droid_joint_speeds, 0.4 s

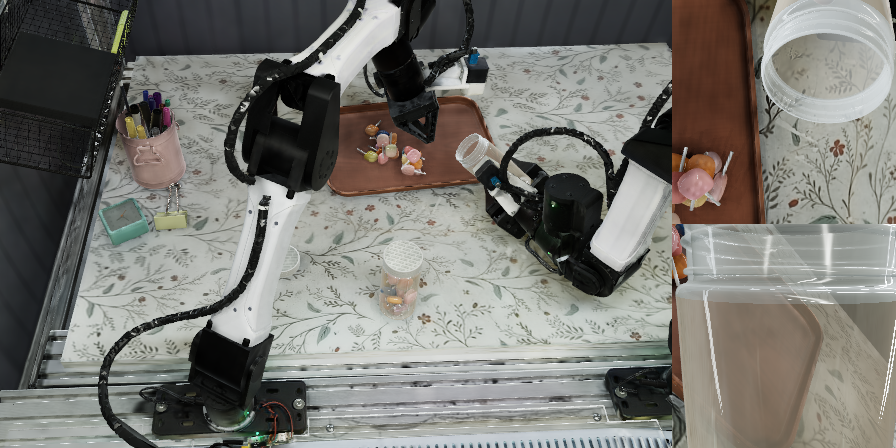R joints 38 108 18 78 21 -40, 345 -113 72, 94 27 -19, 32 -66 68, 53. L joints -30 128 126 -79 23 55, 373 13 148, -5 -40 -91, -100 -4 7, 18. Camera -399 182 861, 64 -3 -77, -4 -100 0

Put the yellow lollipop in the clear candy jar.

[0.00, 0.00, 0.00, 0.00, 0.00, 0.00, 0.86, 0.04, -0.17, -0.45, 0.48, -0.34, -1.48, 0.80]
